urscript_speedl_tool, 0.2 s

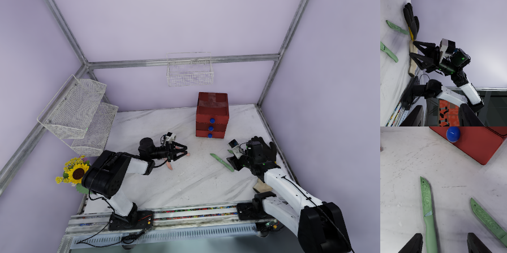R 216 761 397, -39 71 59, 81 -4 59, 47. L -40 665 386, 100 1 9, 0 -100 2, 38. Camera 847, -1 78 63, 100 2 0

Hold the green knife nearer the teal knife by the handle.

speedl(in_tool([-0.019, -0.003, -0.010, 0.06, -0.06, -0.09]), a=5) # right
rq_move(125) # right
speedl(in_tool([0.000, 0.000, 0.000, 0.00, 0.00, 0.00]), a=5) # left
rq_move(149) # left
